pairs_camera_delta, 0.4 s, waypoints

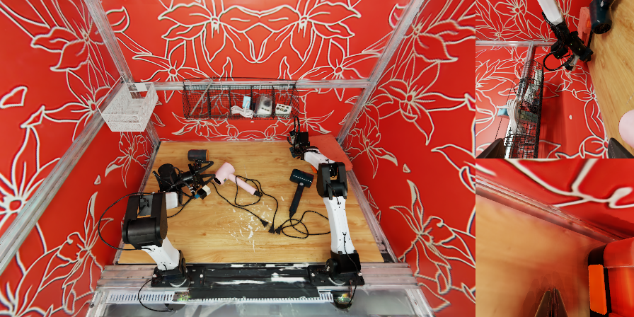R 366 -61 1175, 17 -12 98, 90 -38 -20, 0. L -114 49 836, 91 -32 27, 1 66 75, 85. Camera 877, -1 -65 -76

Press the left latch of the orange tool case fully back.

R: position x=+5 y=-2 z=+2 rotation rx=+0.9 ry=+0.8 rz=-0.6 | L: position x=+0 y=+0 z=+0 rotation rx=-0.1 ry=+0.0 rz=+0.0
